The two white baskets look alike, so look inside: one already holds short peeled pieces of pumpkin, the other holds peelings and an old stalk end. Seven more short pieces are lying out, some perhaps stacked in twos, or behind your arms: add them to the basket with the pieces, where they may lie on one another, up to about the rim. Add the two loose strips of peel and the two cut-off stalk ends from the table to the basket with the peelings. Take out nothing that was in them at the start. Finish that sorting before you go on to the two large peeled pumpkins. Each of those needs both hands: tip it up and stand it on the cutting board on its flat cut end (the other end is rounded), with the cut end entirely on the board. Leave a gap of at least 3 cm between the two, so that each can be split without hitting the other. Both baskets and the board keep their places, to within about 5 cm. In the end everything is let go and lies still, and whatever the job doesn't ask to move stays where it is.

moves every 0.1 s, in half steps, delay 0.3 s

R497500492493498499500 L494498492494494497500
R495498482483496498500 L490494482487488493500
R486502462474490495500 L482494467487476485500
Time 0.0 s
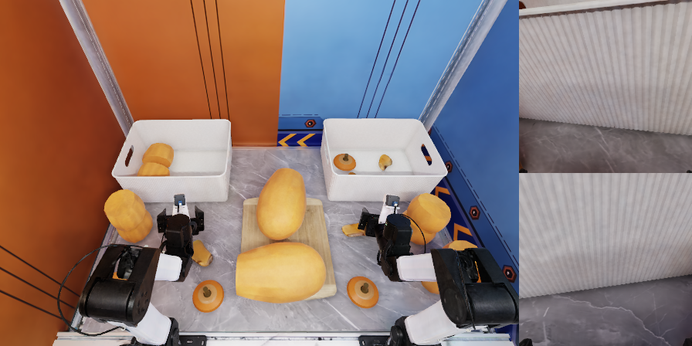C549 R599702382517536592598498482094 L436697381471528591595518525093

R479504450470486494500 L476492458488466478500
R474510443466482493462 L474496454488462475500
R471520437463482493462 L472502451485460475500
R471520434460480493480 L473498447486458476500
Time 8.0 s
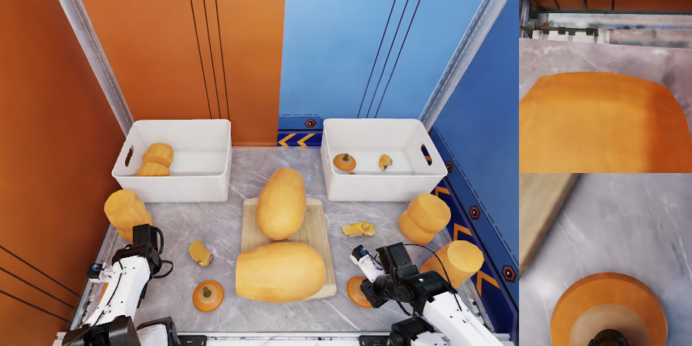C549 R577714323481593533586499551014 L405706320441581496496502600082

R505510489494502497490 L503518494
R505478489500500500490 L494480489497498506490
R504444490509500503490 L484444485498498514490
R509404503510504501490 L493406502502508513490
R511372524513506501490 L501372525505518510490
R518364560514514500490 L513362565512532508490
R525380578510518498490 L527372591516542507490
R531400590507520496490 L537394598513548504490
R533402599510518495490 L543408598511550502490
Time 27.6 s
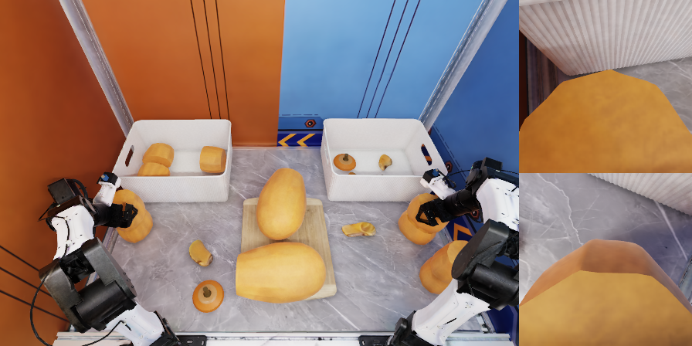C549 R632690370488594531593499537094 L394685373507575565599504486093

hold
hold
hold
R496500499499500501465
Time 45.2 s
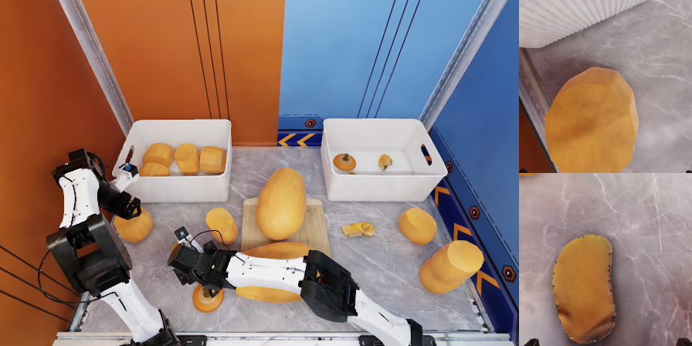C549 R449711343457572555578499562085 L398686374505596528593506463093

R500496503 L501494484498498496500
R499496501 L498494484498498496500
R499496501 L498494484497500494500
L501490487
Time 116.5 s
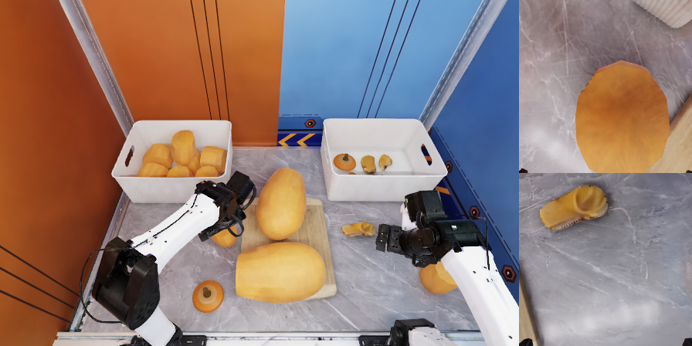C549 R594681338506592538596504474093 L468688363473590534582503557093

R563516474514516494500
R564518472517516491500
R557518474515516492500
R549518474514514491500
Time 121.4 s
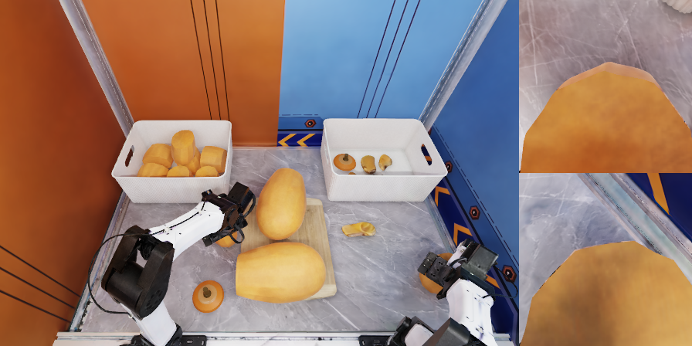C549 R635709332537582544577499436093 L469703367475590536584501554093

L492518506
L493514504
L493510502
L493504499
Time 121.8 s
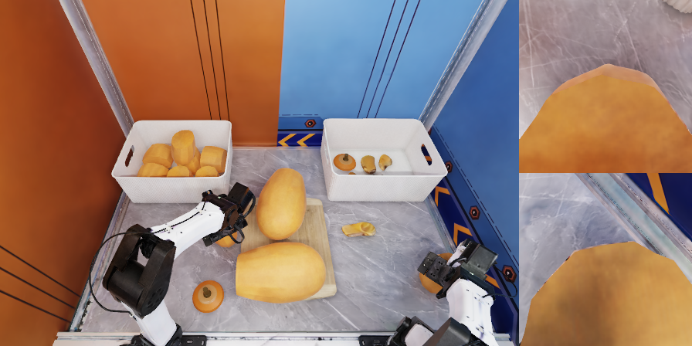C549 R635709332537582543576499436093 L469705367476590536584501554093

L494502497
L494500497
L496500499
L496500499
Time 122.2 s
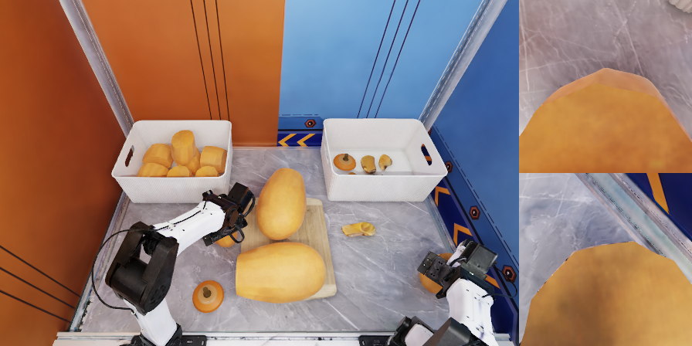C549 R635709332537582543576499435093 L469706368475590535584502554093

L496500499
hold
L496500499
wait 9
R497502500499500501465 L496500499499498501465
R497502500499500501465 L496500499499498501465
R506468511507500496469 L490466502504498504471
R515436519512500490469 L483430506509496508471
R505402521511500491469 L480388506507502507471
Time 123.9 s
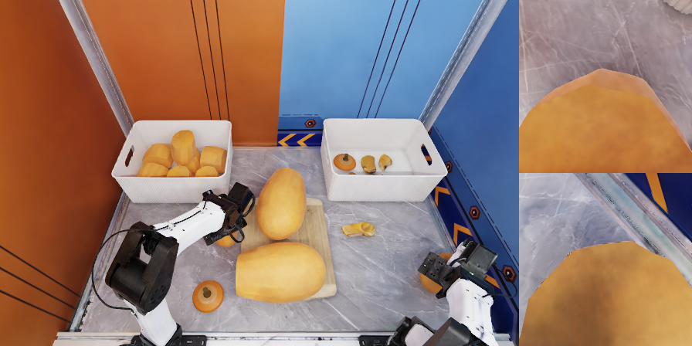C549 R635710332537582543576499435090 L469706368476590536584501554088

R502368527511502488490 L486348515511508502490
R517374532515504484490 L504360528520510497490
R513378545519504480490 L508354544529514489490
R500394550519502480490 L504358542529518489490
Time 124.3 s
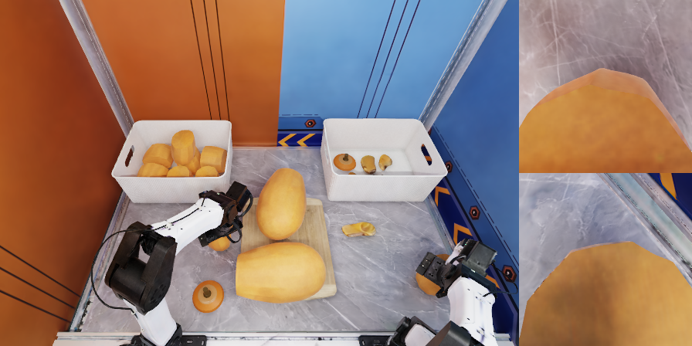C549 R631708331531586539577501437090 L464703365469591527583512555088

R480400553515498484490 L497354544528520488490
R500408550519504482490 L507374539528518488490
R504406551523506481490 L508370544531520485490
R496408554525504479490 L507366545532524483490
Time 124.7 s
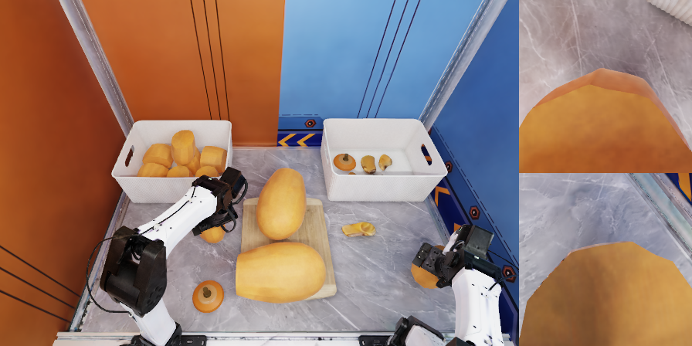C549 R624699333526589538581502442090 L461691367468591527584514552088

R479404560523498481490 L497354552532526483490
R495410558528500482490 L504372548535522483490
R495412558529502483490 L503372552536524485490
R489412558531502485490 L503376555533526485490
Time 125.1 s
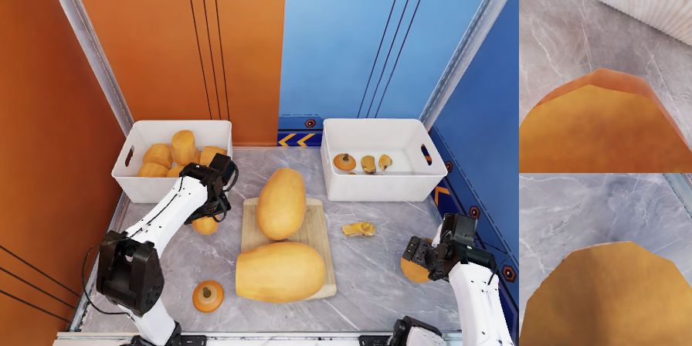C549 R615694336522590537585501447090 L457681369470591527587515546088

R471408563531498485490 L496364565536528485490
R457402569534494488490 L490364584541530486490
R457402569535496489490 L489382591539532490490
R457404566536498490490 L490396595535534492490
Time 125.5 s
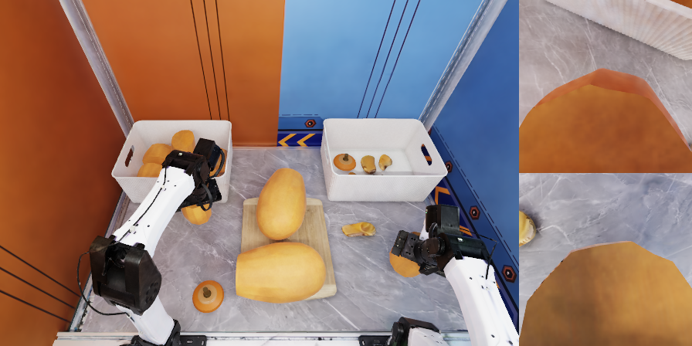C549 R606690338518591538589502455090 L451671373474592530591512541088

R485416560535506492490 L507412578534528490490
R482416560537506493490 L507412583536528490490
R472412562537504493490 L506408588542530490490
R451406567539498493490 L495400605545532490490
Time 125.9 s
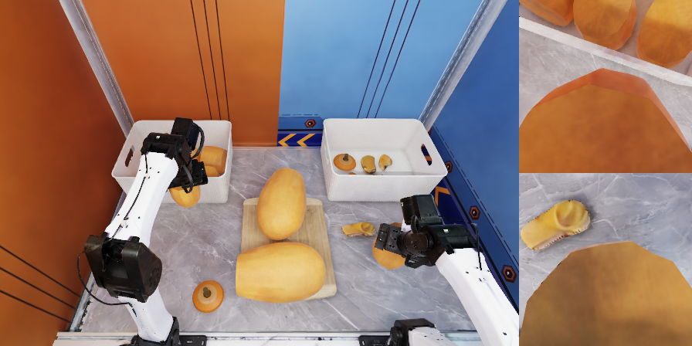C549 R593685342511591541594503466090 L444662381477591535593510534088

R463410566539500496490 L500402593546526491490
R465412566541502497490 L502404598548528493490
R463412566541504497490 L503406599548530493490
R447406568541500497490 L498404613551532493490
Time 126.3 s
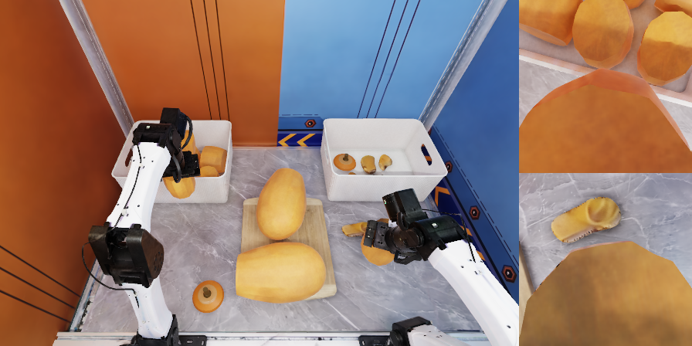C549 R584681343508591541596504473090 L439661388481592536596510527088

R456410568541502500490 L500404602552528494490
R456408568542502501490 L499408600554528495490
R451408567542502501490 L499406603554532495490
R439404568545500501490 L494402620559534495490
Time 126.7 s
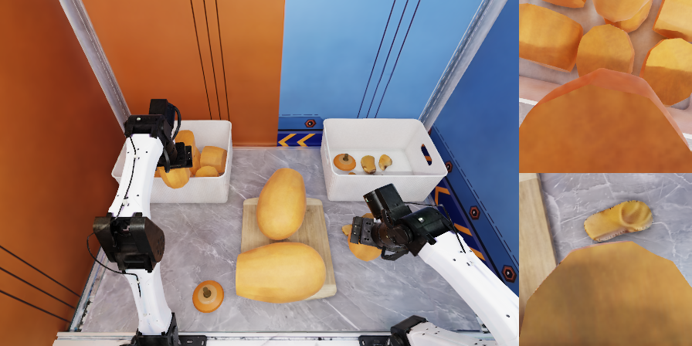C549 R574678345505590543598504481090 L433660397484591539598509520088

R454410567543504504490 L502398606559528495490
R477416563541510506490 L513398586555524497490
R472414565544510506490 L517402582554524495490
R450408565544504506490 L514404593556524495490
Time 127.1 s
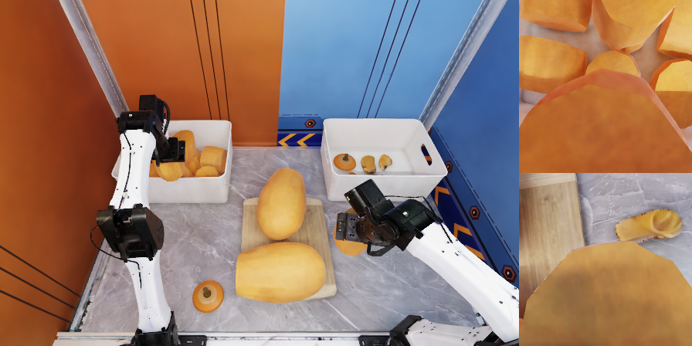C549 R564674347502589545599504489090 L427662405488590542599508512088

R426404567546498507490 L503416602556524495490
R437406567546502510490 L503416596555522497490
R440406567546504510490 L513416589555520497490
R436404569547504511490 L521418580554516498490
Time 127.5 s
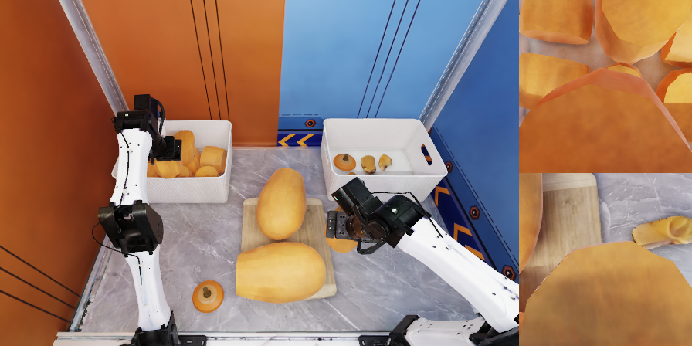C549 R557672348500588547600503493090 L424665410490590543599507508088

R425398572547504511490 L524428577551514498490
R436404566546504513490 L525426573548514498490
R436404566546506513490 L529424560545512499490
R434404564547506514490 L534426551542512499490
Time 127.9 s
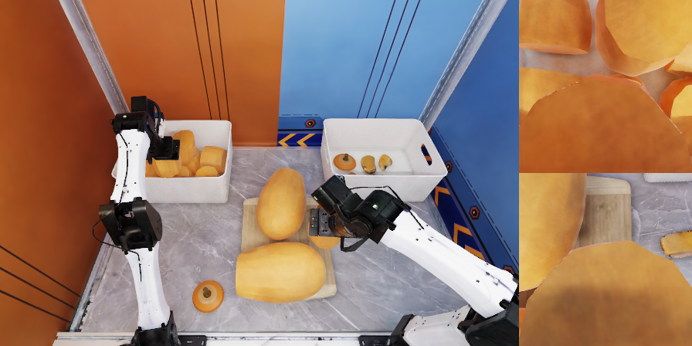C549 R545669349497587549600503500090 L422668414493589545600505505088

R422400569547504514490 L536436550541512497490
R433404566546504515490 L537424543541512497490
R430406566544506517490 L538418536538512497490
R427406566546506518490 L536412531538512497490
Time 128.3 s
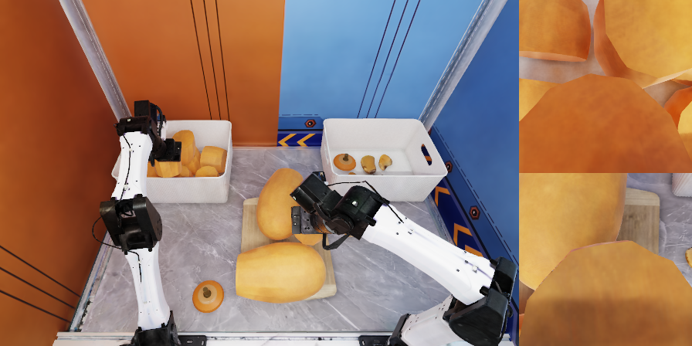C549 R534667351494586551600503507090 L422674417494589546600505505087

R414404568547506520490 L538418530534512496490
R430408563545506520490 L536420529534512496490
R426412565543506521490 L538426527531512496490
R423414568543508521490 L536432526530512495490
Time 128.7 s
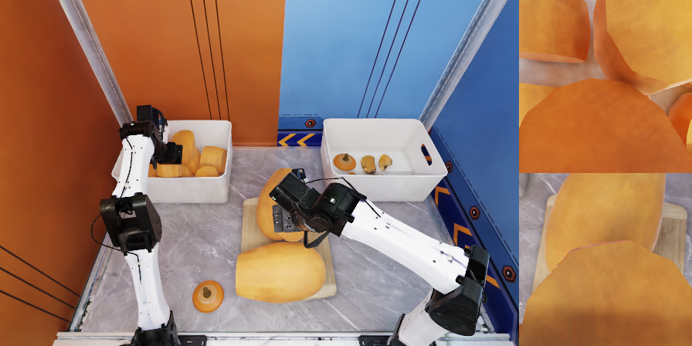C549 R522665352491584553599503513090 L422677418493588546600505505087

R410414569545506523490 L536438523527512495490
R427416566542508523490 L536438523524512495490
R427426563539506523490 L539442520521512495490
R426430567539508523490 L539444514520512494490
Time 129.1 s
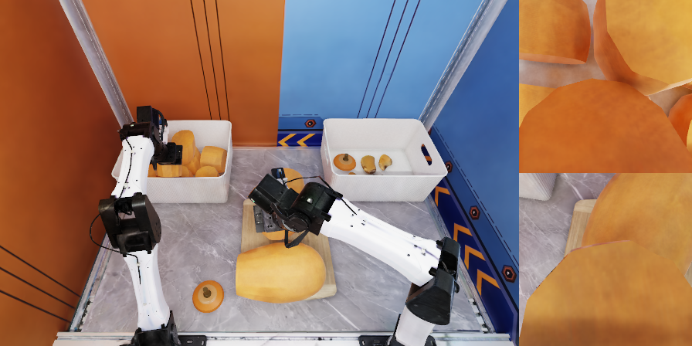C549 R510666354488583555598503518090 L422677418493588547600505505087

R412436571538506524490 L539448511517512494490
R426432567538508524490 L539448511517512494490
R426440567538506524490 L540450510514512494490
R426442567536506526490 L540454507514512494490
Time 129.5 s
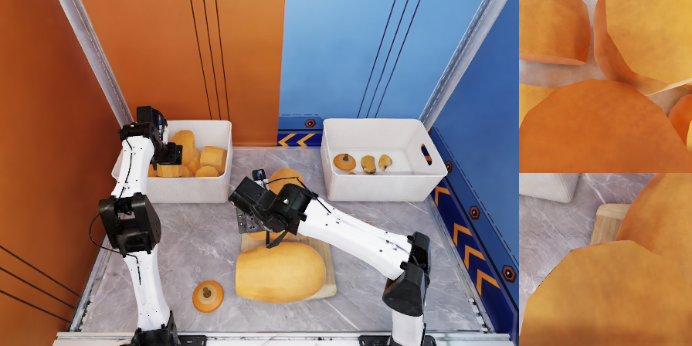C549 R500669355486583555598502522090 L422677418493588547600505505087

R416446572536506526490 L540456504511512494490
R426438570535506527490 L540454504511510494490
R426448567535506527490 L538458503511510494490
R427454566533506526490 L537460502510510493490
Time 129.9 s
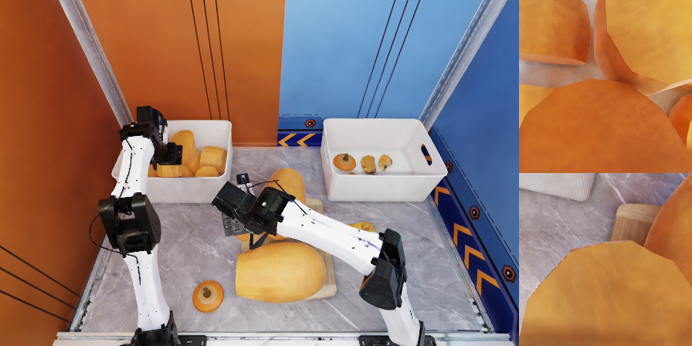C549 R490676357486583554597501524090 L422677418493588547600505505087

R417458568533504526490 L537462499508510494490
R427448566532504527490 L538462500508510494490
R431456564531504526490 L540464499508510494490
R434460564531506526490 L537466499507510493490
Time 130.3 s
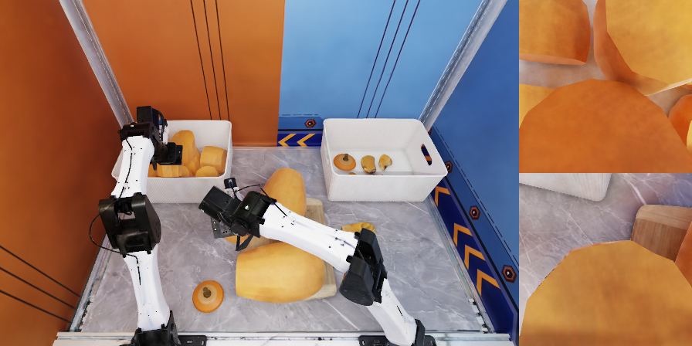C549 R482683359485583553597501525090 L422677418493588547600505505087

R427466569531506526490 L537468499507510493490
R437458564531506526490 L537468499507510493490
R450468560529506525490 L540468499507510493514
R462476555528508520490 L540468499507510493507
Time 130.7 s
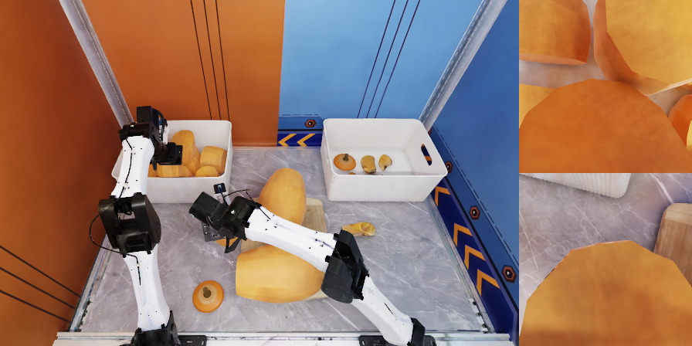C549 R474692361485584552596500527090 L422677418493588547600505505087

R462484558529508519490 L540468499507510493507
R468496558527508518490 L533462512514510494500
R473502555527508515490 L525458520518508495500
R479494552526508513490 L519460521518506495500
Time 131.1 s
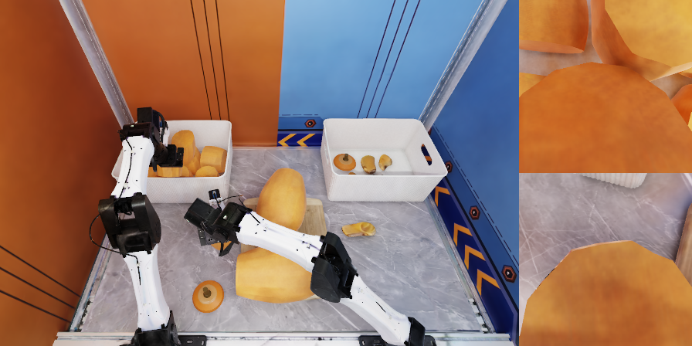C549 R471700362485585551596500528090 L422678415494590544600505505092

R473466555527508518490 L516468521517506497500
R475462553525508518490 L510480518513504498500
R483468547523506513490 L506492514507504498500
R486474544520506511490 L502504507
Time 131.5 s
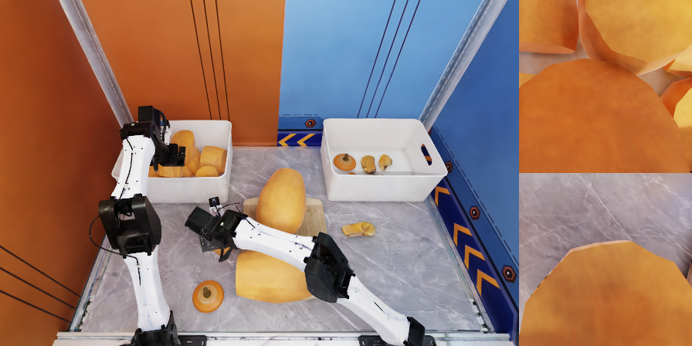C549 R471710362488586550596497528090 L424676414496589545600503503093

R486476544520506511490 L499508504
R489480541519506509490 L499508504
R490486540516504507490 L500508503
R493492537514504505490 L500508503
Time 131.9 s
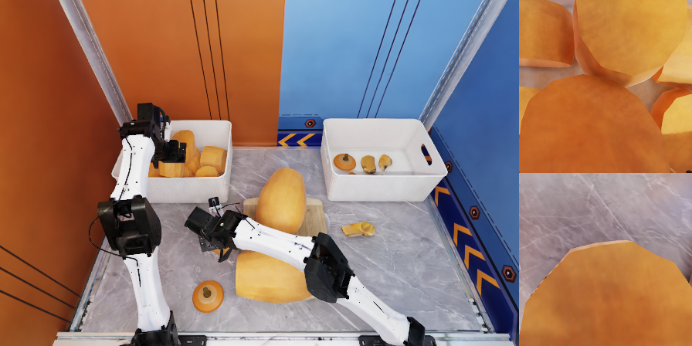C549 R470710362487586550596498528090 L426672416497587550600502501093

R494496536513504504490 L499508501
R494498533513504504490 L500508503
R495498534513504504514 L500508503
R495498534513504504505 L499508501
R495498534513504504500 L499506501
R495498534513504504500 L499508501
R495498534513504504500 L499508501
R494498530511504502500 L499508501
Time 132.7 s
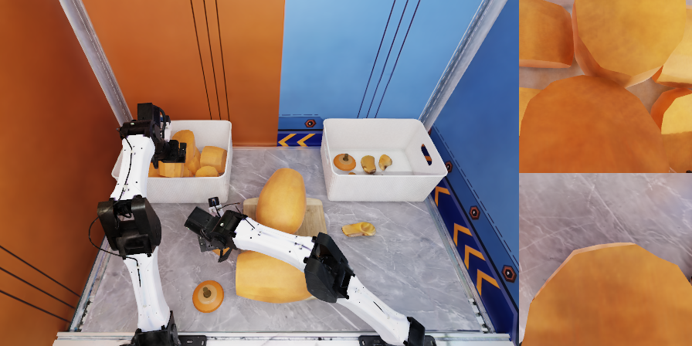C549 R470710362487586550596498528093 L426672416497587550600502501093

R494500524510502504500 L500508500
R495498520507502504500 L500508500
R498494511 L500508500
R500494506 L500508500
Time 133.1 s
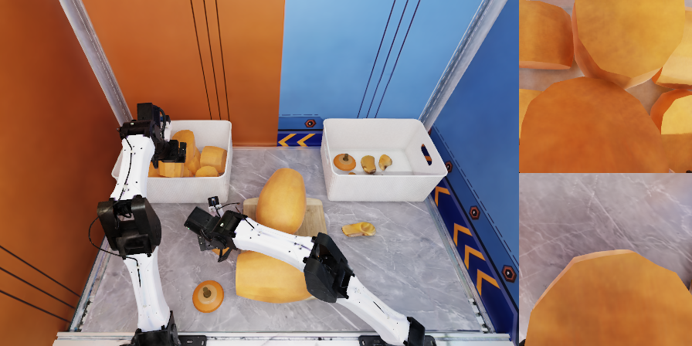C549 R469710363487584552596498528094 L426672417498586550600502501093

L500508500
L500508500
L499506499
L499506499
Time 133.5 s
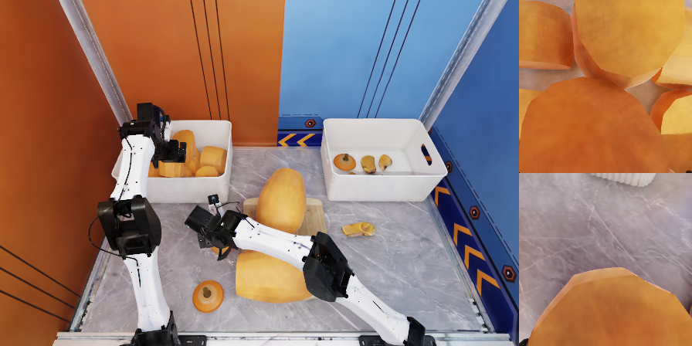C549 R469710366486582555596499527094 L426672417498586550600502501093

L500506497
R503498497 L500504497
R503498497 L501504496
R503498497 L501504496
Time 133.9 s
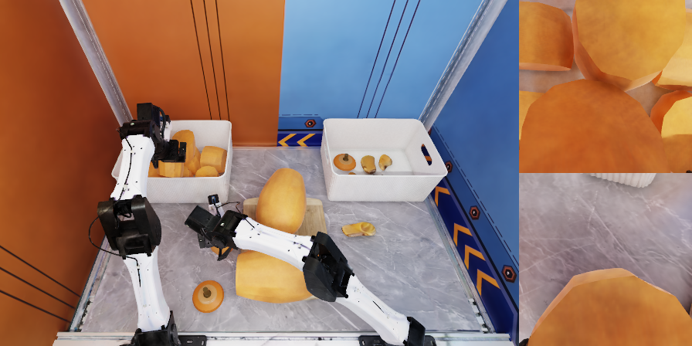C549 R469710366486582555596499527094 L426673417498586551600502501093

R503498497 L501502496
R503500497 L501502496
R503498497 L501502496
R503498497 L501502496
R501498496 L501500496
R500496497 L501498496
R500496497 L501498496
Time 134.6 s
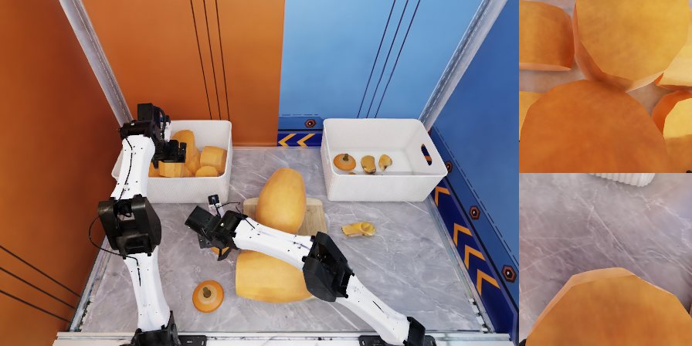C549 R469710366486582555596499527094 L426673417498586550600502501093

R500496497 L501498496
R499494499 L501498496
R499494499 L501498496
R499494499 L501498496
R500494500 L501500496
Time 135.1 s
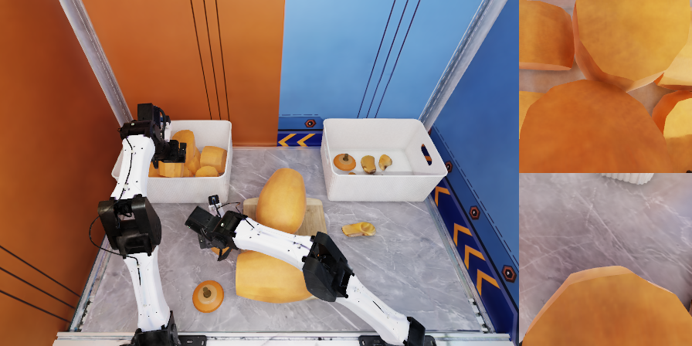C549 R469710365486583555596498527094 L426673417498586550600502501093

R500494500 L501498496
R500494500 L497508497492498500500
R500494500 L490520499486498500500
R500494500 L489524500483498501500
R500494500 L487526502484496502500
R500494500 L490522499489498500500
R500496500 L491516497494498500500
R500496500 L493510496497498500465
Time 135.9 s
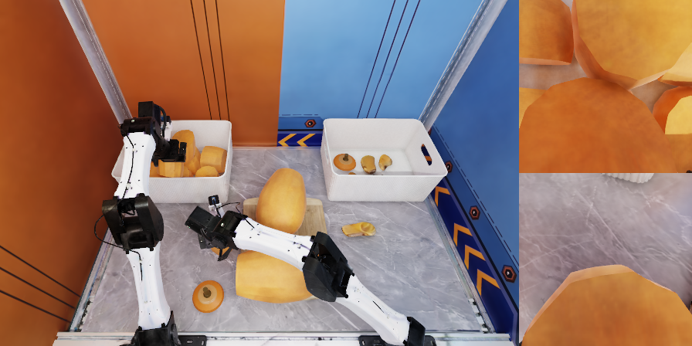C549 R469710365486583554596498527094 L425674418498589545600502501093

R500496500 L494510497497498500465
R500496500 L500510497497500500473
R500496500 L500510497497500500473
R500496500 L500508497497500500473
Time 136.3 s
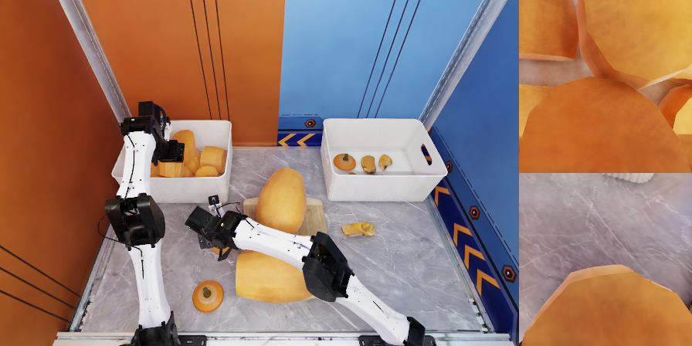C549 R469710365486583554596498527094 L424676418497590543600503502086

R500496500 L499498504503500500490
R500496500 L499488510508500500490
R500496500 L499474513514500500490
R499496501 L498460517521500501490
L499460510518500501490
L499460504516500501490
L499458499513500501490
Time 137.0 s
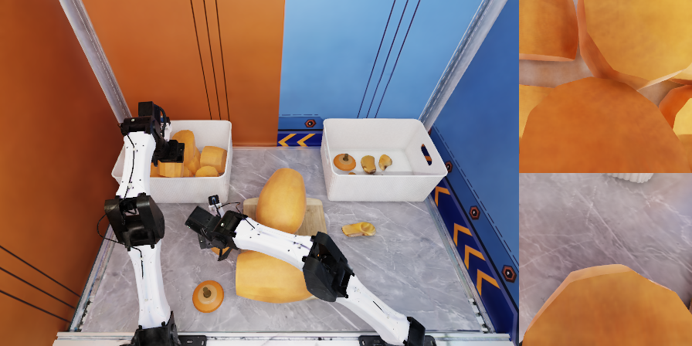C549 R469710365486583554596498527094 L424676418497590544600503502086

L499458499511500500490
L499458499511500500490
L499458499511500500490
L499458499511500500490
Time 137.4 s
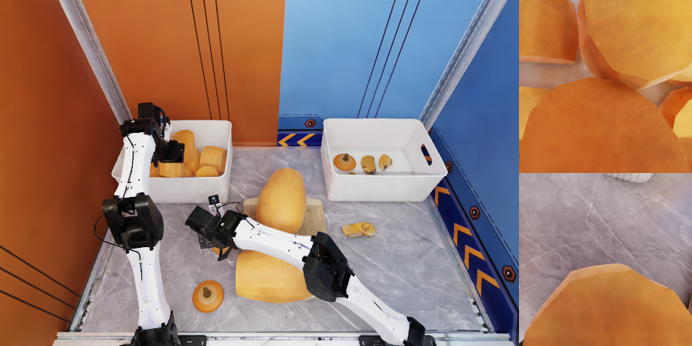C549 R469710365486583554596498527094 L424676418496589545600503502086

L499458499511500500490
L499458499511500500490
L499460499511500500490
L499460499511500500490
L499462499510500501490
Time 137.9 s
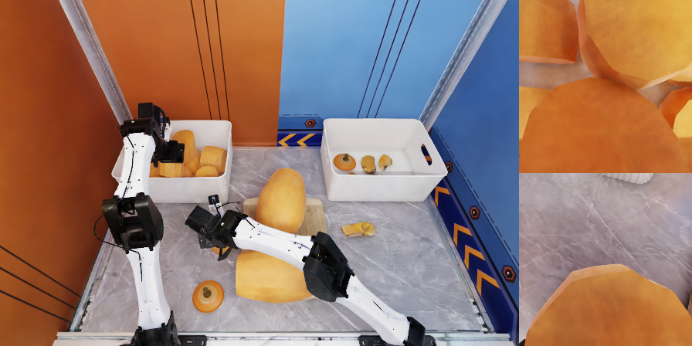C549 R469710365486583554596498527094 L424676418497589545600503502086

L499462499509500503490
L499462499509500503490
L496450516517502502490
L494436533524504503490
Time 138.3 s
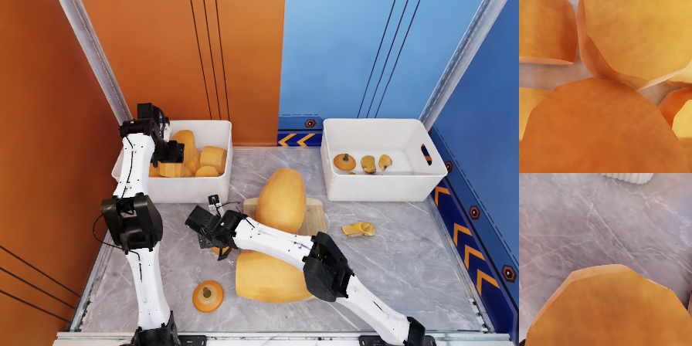C549 R469710365486583554596498527094 L424676418497589546600502502086

L510412539534504505490
L524390550544506506490
L526394557553506508490
L532392563558506508490
L533398564562506506490
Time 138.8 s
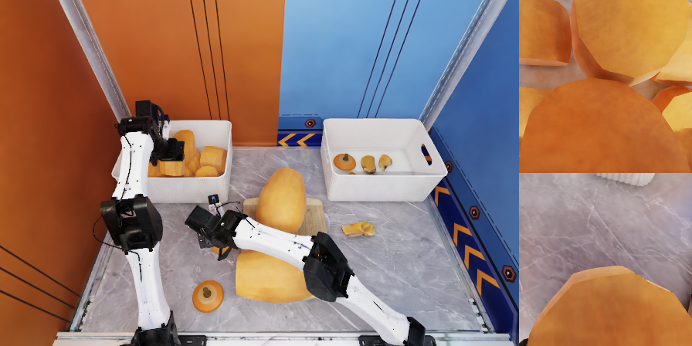C549 R469709365486583555596499527094 L426672417500588547600500500086

L531404570565506506490
L529412574564504505490
L532416577564504505490
L538418579565504504490
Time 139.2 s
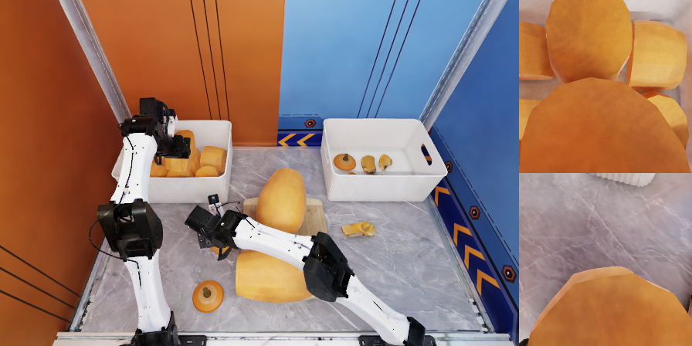C549 R469709365486583555596499527094 L433665416504583556600499494086

L541416577568504503490
L542410578569504502490
L539404581571504501490
L537398584575504499490
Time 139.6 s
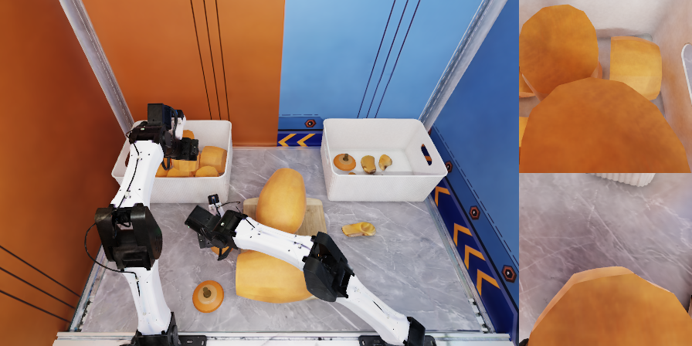C549 R469709365486583555596499527094 L440665417507577563599500490086

L535396585576504498490
L532398585576504498490
L533396588575504496490
L528396590575504496490
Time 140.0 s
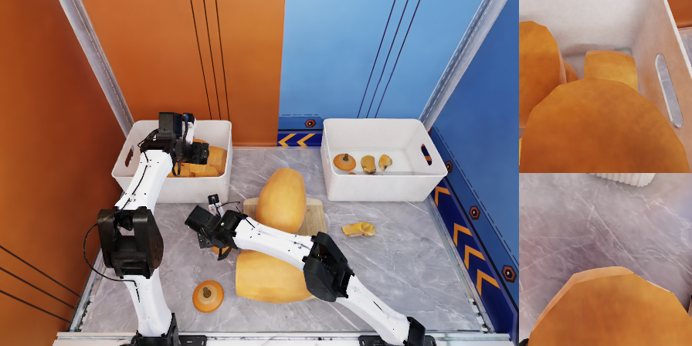C549 R469709365486583555596499527094 L448667418512570570599499484086

L526396590576504495490
L521406591576504495490
L519416591573504495490
L511434587568502498490
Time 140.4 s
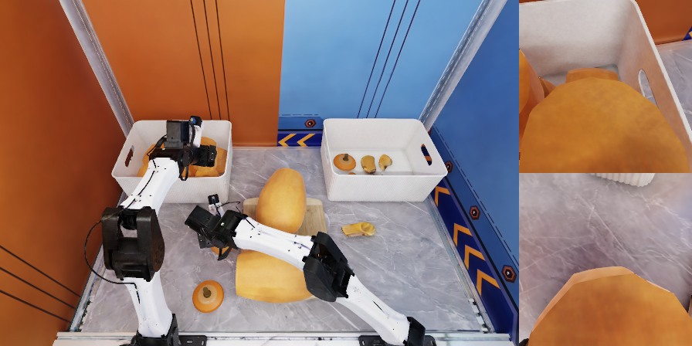C549 R469709365486583555596499527094 L454670422516562577598499480086

L507454586562500498490
L504474578554498498490
L499492568542496499490
L498494555533496500490
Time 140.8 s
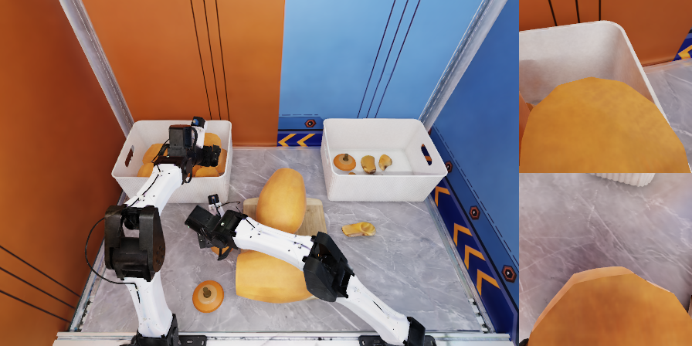C549 R469709365486583555596499527094 L457670426521551583597499476086

L497486550530496500490
L497464552533496500490
L496464551531496502490
L496474548528496502490
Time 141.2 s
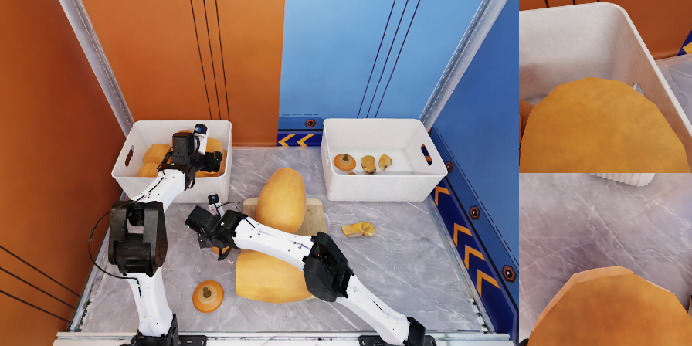C549 R469709365486583555596499527094 L457678427521552583597499476086

L496482545524494501490
L496486545523494502490
L496490543521494501490
L496496543520494502490
L496502540517494502490
L494508538514494502490
L494514536511494502490
L496514537511494502514
L496514537513494504508
L496512537513494504507
L493516534511494502500
